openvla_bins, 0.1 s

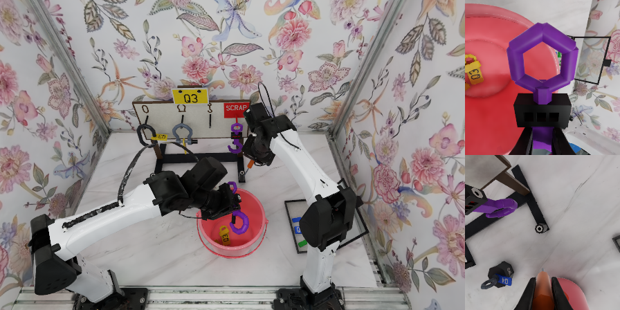R 77 9 834, -10 30 95, 88 47 -6, 17. L 4 153 699, 61 35 71, 76 -51 -40, 20. Camera 880, 1 -64 -77

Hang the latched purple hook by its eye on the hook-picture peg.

124 129 137 129 136 124 0 128 128 128 128 128 128 0
